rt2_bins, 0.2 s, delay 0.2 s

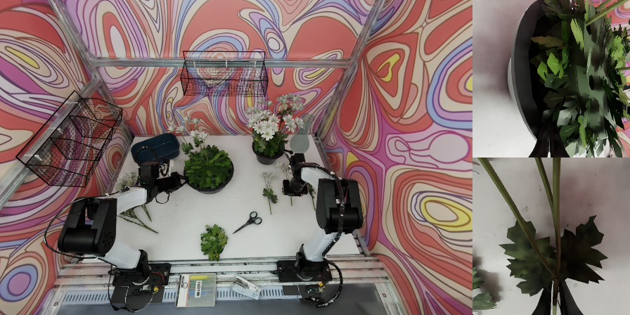R 317 -315 25, 13 -2 -99, -6 -100 1, 5. L 364 175 90, 55 -64 -54, -5 -67 74, 4. Camera -145 -34 857, 64 -2 -77, -2 -100 1

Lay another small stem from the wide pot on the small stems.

0 128 128 129 128 128 128 250 128 128 128 128 128 128 246
